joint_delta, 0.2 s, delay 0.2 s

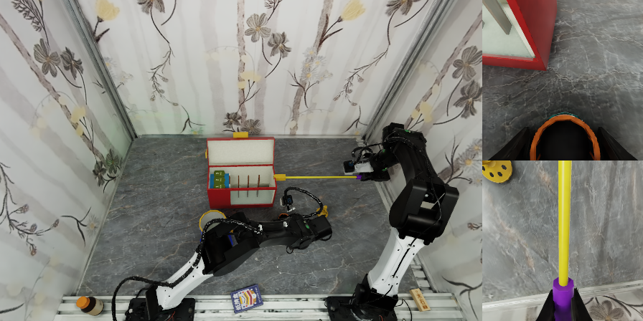R joints -17 117 107 -73 -9 -108, 413 -402 137, 16 11 -98, 99 1 16, 15. L joints -68 135 100 -44 -39 -72, 287 -101 18, 65 10 -75, 14 -99 0, 69. Camera -123 75 891, 63 -2 -77, -1 -100 1

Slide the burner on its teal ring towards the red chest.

R500500500500500500485 L501500503499497504501
